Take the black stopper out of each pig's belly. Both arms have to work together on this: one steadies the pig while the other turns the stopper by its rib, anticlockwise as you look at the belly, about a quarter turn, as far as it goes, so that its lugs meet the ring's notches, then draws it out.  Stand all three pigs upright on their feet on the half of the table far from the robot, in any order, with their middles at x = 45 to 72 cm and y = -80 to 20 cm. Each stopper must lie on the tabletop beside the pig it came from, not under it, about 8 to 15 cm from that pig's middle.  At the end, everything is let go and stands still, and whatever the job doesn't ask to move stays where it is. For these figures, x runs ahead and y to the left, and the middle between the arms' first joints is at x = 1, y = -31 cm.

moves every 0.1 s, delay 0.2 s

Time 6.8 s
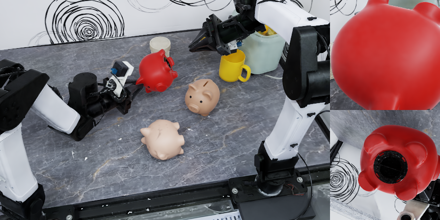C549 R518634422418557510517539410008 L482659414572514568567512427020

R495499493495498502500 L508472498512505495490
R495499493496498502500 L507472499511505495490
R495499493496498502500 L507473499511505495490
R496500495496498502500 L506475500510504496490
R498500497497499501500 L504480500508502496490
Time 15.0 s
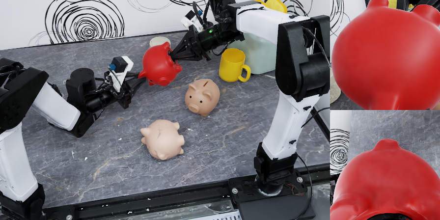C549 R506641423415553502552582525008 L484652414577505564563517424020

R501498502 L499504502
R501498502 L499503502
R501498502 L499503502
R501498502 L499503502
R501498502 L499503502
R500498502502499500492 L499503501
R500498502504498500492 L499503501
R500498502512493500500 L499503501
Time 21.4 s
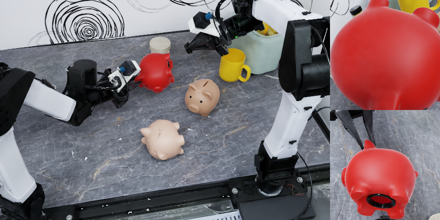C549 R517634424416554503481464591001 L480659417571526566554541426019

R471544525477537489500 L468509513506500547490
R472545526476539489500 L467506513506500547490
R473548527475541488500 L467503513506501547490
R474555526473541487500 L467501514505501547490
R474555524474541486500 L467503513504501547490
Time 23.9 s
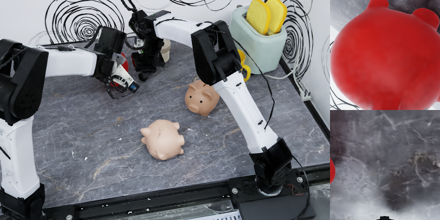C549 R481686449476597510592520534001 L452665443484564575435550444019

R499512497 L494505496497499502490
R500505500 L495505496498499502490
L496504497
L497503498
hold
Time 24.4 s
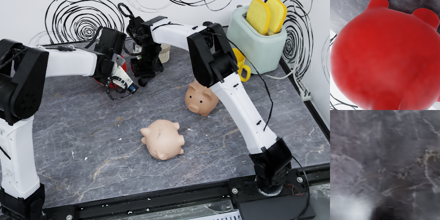C549 R480691447479597508592517535001 L451666442482565574434548442019

hold
hold
R501499500500500500514 L500499501500500500524
R501499500500500500509 L500499501500500500524
R501499500500500500506 L500499501500500500520
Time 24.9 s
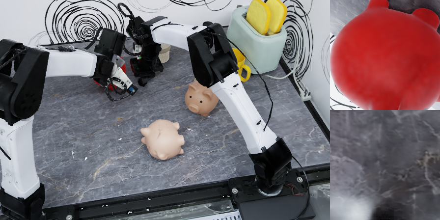C549 R480691447479597508592517535002 L450667441481565573434547441020

R501498500
R500497500
R500498500
R500498500
R499488507504499500500 L504496495500500496500
R497479514508498500500 L507492490500499493500
R503462511515494500500 L508484483502496484500
R507447507522491499500 L509476476504493476500
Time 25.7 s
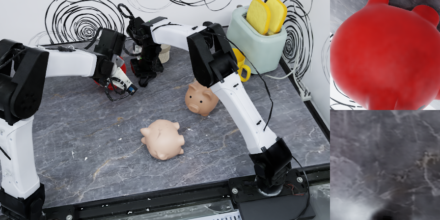C549 R480691448479597509592516536009 L450667441480565573434547441041

R525434491526488498500 L504473469506489468500
R533422483530487498500 L501475467507487462500
R543424475532486498500 L499483466505486459500
R548430473533486498500 L498488467505486457500
R553445468532487497500 L497488469505485456500
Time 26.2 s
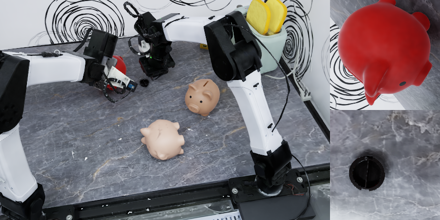C549 R493677440484596525587502549009 L449662432489567574457564436041

R555453465531487496500 L498487469505486455500
R556463461531488495533 L500486470505486455500
R557468458531489495533 L500486470505486455500
R553480456529490495518 L499487469504487457468
R549488456527491495500 L497489469503488459468
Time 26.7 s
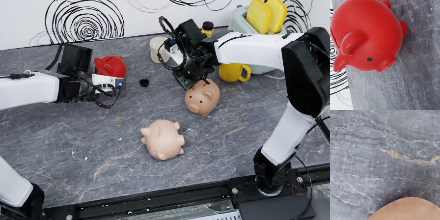C549 R519662419484584551577479560032 L443662417504566575504575434041

R537494464524492496500 L497489472503490465483
R528497471520494497500 L498490475503492471500
R516495483515496499500 L501491482504495478500
R509495490511497500500 L502491487504497484500
R505495497507499500500 L504492493503499489500
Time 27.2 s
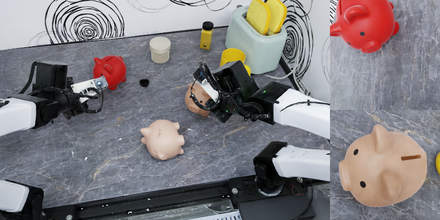C549 R537661399479567572568457559042 L439662405516561578542567439009

R502496500504500500500 L505492497503501492500
R500494502 L505493499503501494500
R499494502 L505494499503501495500
R498494502 L505494499503501495500
R498494502 L505494499503502496500
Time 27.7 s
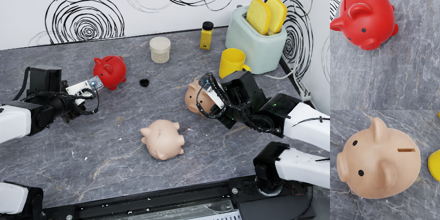C549 R539661397478562575567453558042 L438661403518559579550564441009

R498494502 L504494499503502497500
R498494502 L503494500502501498500
R498495502 L502497500
R498495501
R498495501
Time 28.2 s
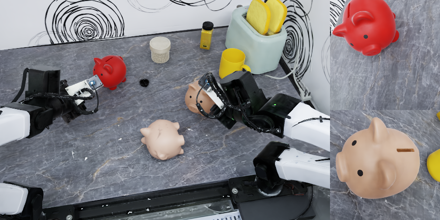C549 R539661397479562576566452558042 L439660403521556580551563442009

R498495501
R498495502
R499495502
R499496501
R499498501
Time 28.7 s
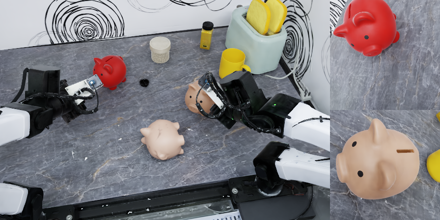C549 R539661397479561576567452557042 L439660403521556580552563442009

hold
hold
hold
hold
R490497513503496502500
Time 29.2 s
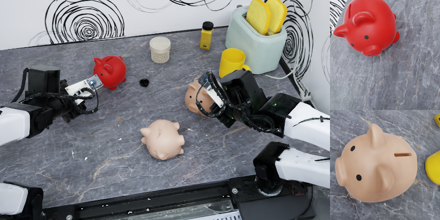C549 R539660398478560577567453557042 L439660403521556580552563442009

R479494525506493505500
R478502532505493503500
R481511532503493501500
R487517525501494500500
R491520518499495499500
R494519509499496499500
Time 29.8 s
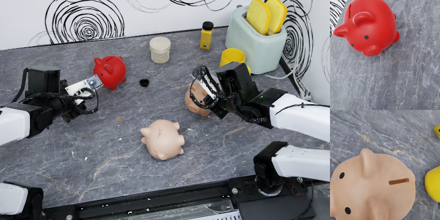C549 R535661408476559577567453557042 L439660403521556580552563442009

R496515504499496499500
R499512500499497499500
R501510498499498498500
R501511496498498498500
R502512495498498498500
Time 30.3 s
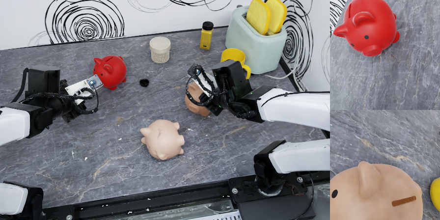C549 R532665412475559576566453558042 L439660403521556580552563442009

R502512495497498498500
R502512495497498498500
R502511495497498498500
R502508497
R501504498
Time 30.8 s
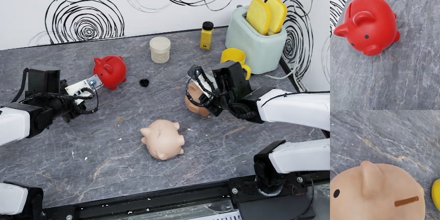C549 R532666412474560576565453559042 L439660403521556580552563442009

R501502499
hold
hold
hold
hold
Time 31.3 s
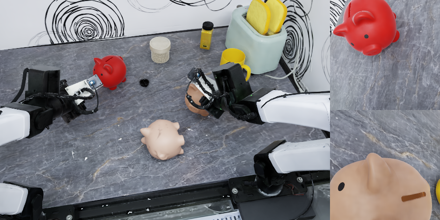C549 R533667411474561575564453561042 L439660403521556580552563442009

hold
R500500500500501500460
R500500500500500500460
R500500500500500500480
R500500500500500500482
R500500500500500500482
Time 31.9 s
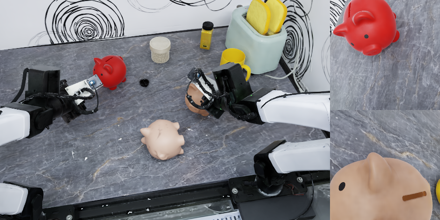C549 R533668411474561575564453561019 L439660403521556580552563442009

R500500500500500500482
R495498493494499504490 L506498498496501488500
R490496487489497508490 L511496497491502476500
R474481491481496518490 L510489500488501465500
R460468498476496528490 L508481505487499459500
R444457507473496536490 L506475508487498455500
R435453512472496540490 L506474507487499452500
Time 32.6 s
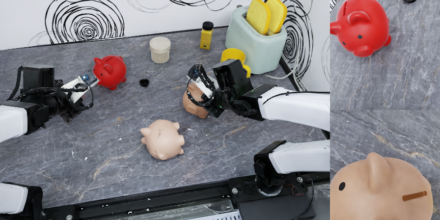C549 R530666410468566568566464566019 L439660403530558576563547439009

R430454513471495541490 L505474507486499451500
R429455514470494542490 L504473507487499450500
R429454516470494543490 L504468509489499450500
R428452518471494544490 L502464510490499450500
R427450521473494545490 L501462511491499451500
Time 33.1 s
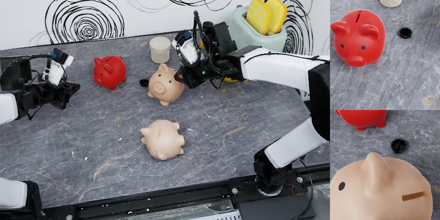C549 R508653417438565543569519570019 L436654407552548571582495443009

R427448523474493545490 L499460511492499452500
R428453523475493542490 L498464509492499455500
R430457522477492540490 L497471507491499458500
R437465516481492533490 L498483502491500464500
R444471512485492528490 L499492500490500470500
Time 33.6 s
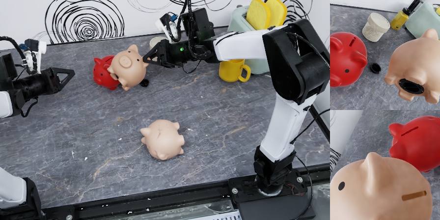C549 R483647428412542523547571552019 L434645413566524571569443456009

R458473508491493522490 L499493499494501478500
R468474506496494517490 L499493499497501485500
R480474502500495512490 L499493498499501491500
R486475500503496509490 L500495496500501495500
R490477498504497507490 L501497496501502497500
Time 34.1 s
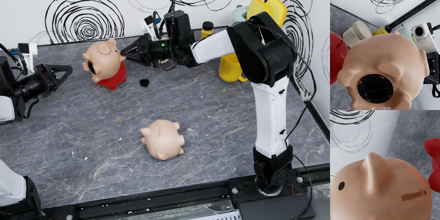C549 R468647433404524513527590535019 L433644414569512571549420466009

R490481498504497506490 L501499496
R491483498504497505490 L500499496
R491484498505497505490 L500501496
R492486499504497504490 L500501497
R495491500503498503490 L501501498
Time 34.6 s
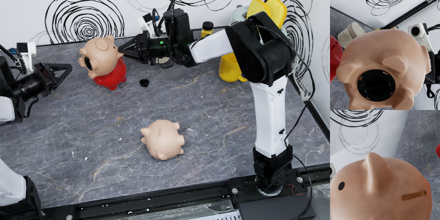C549 R466644433403519511522591535019 L433642414570509571546418465009

R498497500
hold
R501503500
R501503500
R501503500
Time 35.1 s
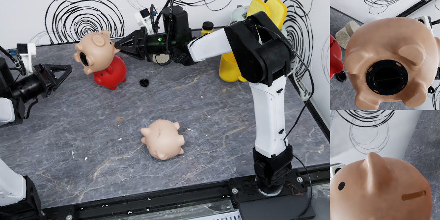C549 R464640433402515510518590539019 L433643413571508570545418464009

R501503500
R501503500
R501503500
R501503500
R501503500
R501503500 L502501504515501516507
R501503500 L504501508531502532507
R501502500 L507501512543504545505
R500502500 L508497515551504552500
R501502500 L510493517554506553493
R501502500 L509491518554506553493
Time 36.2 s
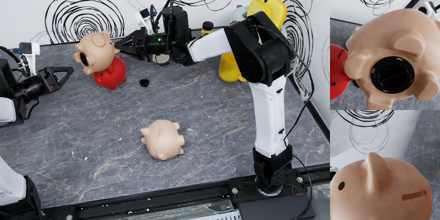C549 R464641433402515510518590539019 L433645414570510571559436450016

L508492517549505548500
L509492515545504543500
L508493512534503533500
L506494511526502525500
L504492510518501516500
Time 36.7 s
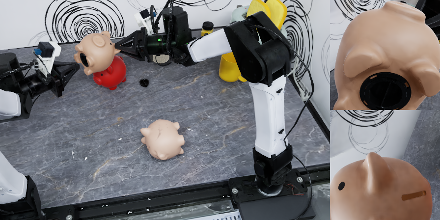C549 R464641433402515510518591538019 L437645418571510570569512428008

L503493508512501510500
L503494507507501506500
L503493506505500504500
L503492506504500503500
L503493505503500502500
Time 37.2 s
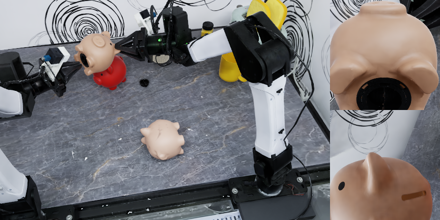C549 R464641433402516510518591538019 L438646420571510570561540432008

L502493505
L501494504
L501497503
hold
hold
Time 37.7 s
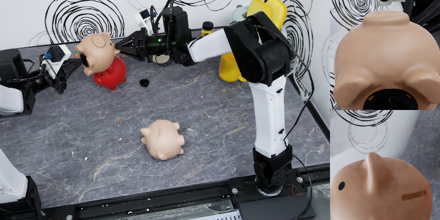C549 R464641433402516510518591538019 L438644421571509570560544433008

hold
hold
hold
hold
L502500500
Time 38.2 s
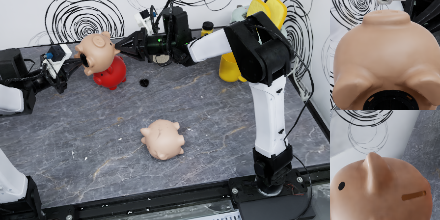C549 R464641433402516510518591538019 L439644422571510570560543433008

L504501500499500499500
L504501501
L503501502
L502501502
L502501503
L502502503
L502502503
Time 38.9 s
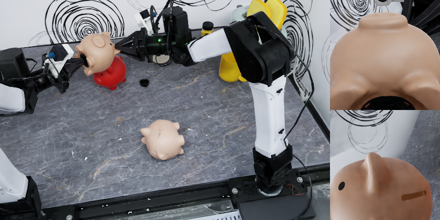C549 R464641433402516510518591538019 L440644422571510570560544433008

L502501502
L501500502
L501499502
L501500503
L502500503
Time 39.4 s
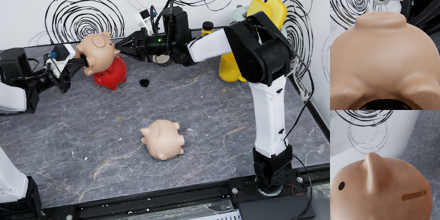C549 R464641433402516510518591538019 L441644422571511570560543432008

L502500503
L502499503
L502499503
L501499502
L501500502
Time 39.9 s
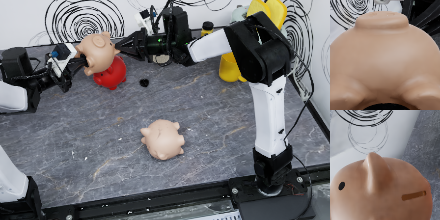C549 R464641433402516510518591538019 L441645423571511570560542432008

hold
hold
hold
hold
L500499500499500498492
L500499500498500497492
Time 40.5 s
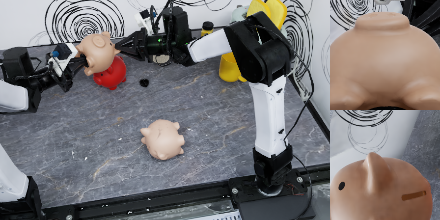C549 R464641433402516510518591538019 L442645424571511570560543432008

L500499500492499491500
L500499500486498486500
L500499499475497475500
L500499499466496467500
L500499499456495458500
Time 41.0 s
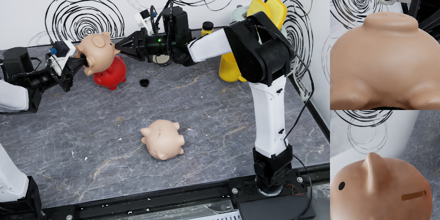C549 R464641433402516510519591538019 L442645424571510570565530430001

L500499499450494452500
L500499499447494449500
L500499499446494448500
L500499499449494451500
L500499499453495455500
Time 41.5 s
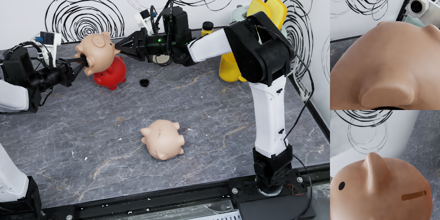C549 R464641433402516510519591538019 L442644424571510570567458438001

L500499499462496464500
L500499499470497471500
L500499499479498480500
L500499499486499487500
L500499499492500493500
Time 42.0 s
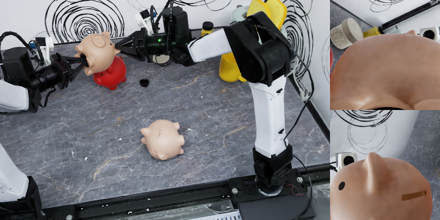C549 R464641433402516510519591538019 L442644424571510569537410476001

L500499498496500496500
L498499496497501497500
L496499494497501497500
L493499490497502498500
L493500485497503498500
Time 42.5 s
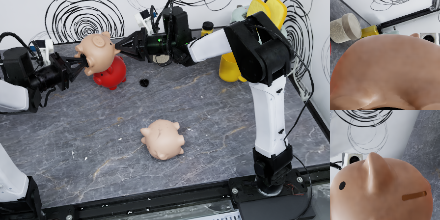C549 R464641433402516510519591537019 L442644424571511569532407482001

L486499478497503498500
L479497474497501498500
R501500503 L475496474
R504500508501503499490 L473495477498497499500
R507501513501505499490 L475496484499496499500
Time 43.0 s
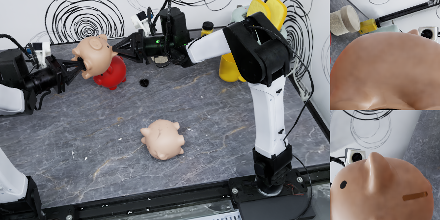C549 R463641430401516506517591538019 L441644420574511567530406482001

R508502516501507499490 L478497488500495500500
R500500504 L493500490
R493499492 L499503489
R491499487498496500490 L501502490
R492499489498496500490 L501501490
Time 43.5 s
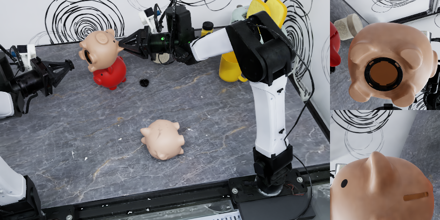C549 R467641436402516514520590539019 L432642416571510570529406484001

R496499493498497500490 L501500491
R499498497 L501500491
R500497498 L500500492
R500497499 L500500495
R500497500 L500501498
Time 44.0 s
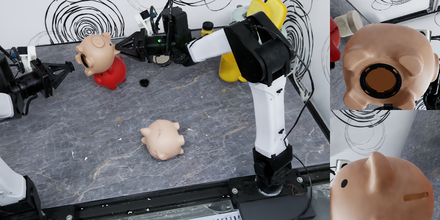C549 R465642433402517511520590538019 L433642415571511569529405485001

R500497500
R500497501
R500497501
R500497502
R500497502
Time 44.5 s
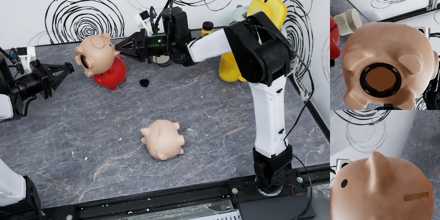C549 R464642432402517509519591537019 L433642414572511569529406484001

R500498501
hold
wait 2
R494509500508498493490 L491520500491497505500
R488518499516496487490 L483540499482495511500
R476517499526492482490 L470545503477492516500
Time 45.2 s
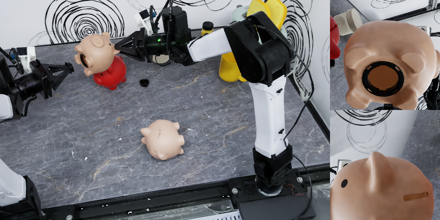C549 R464641433402517509519590538019 L433643414572511569530406484001

R467520498531489479490 L461540508477490521500
R462525499534488477490 L456538511476490524500
R463531500535488475490 L456543509473490525500
R465536501536488473490 L456548506470491524500
R467538501537488472490 L455549503469491524500
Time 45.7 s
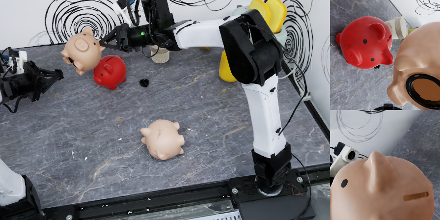C549 R452637433404529506525567570018 L420653418559539571549413508001

R468540501537488472490 L455548502468492524500
R469542501538487472490 L455546501468492524500
R470545503538487473490 L456544500467493524500
R472547504539488473490 L457544498466493524500
R473548505539489474490 L458543498466494523500
